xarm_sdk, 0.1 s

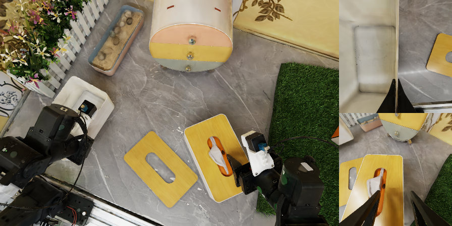R 301 -122 127, 51 55 -66, 73 -69 -1, 63. L 190 283 86, 36 -2 -93, -13 -99 -3, 2. Camera 162 13 742, 27 12 -96, 37 -93 -1
right.set_servo_cartesian([301.4, -121.6, 127.4, -179.3, -48.7, 45.9])
right.set_gripper_position(567)
left.set_servo_cartesian([189.5, 283.3, 85.9, -177.9, -20.8, -8.4])
left.set_gripper_position(18)

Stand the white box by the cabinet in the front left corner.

right.set_servo_cartesian([301.3, -121.6, 127.3, -179.3, -48.6, 45.9])
right.set_gripper_position(570)
left.set_servo_cartesian([181.2, 302.6, 84.9, -176.9, -20.5, -3.9])
left.set_gripper_position(5)
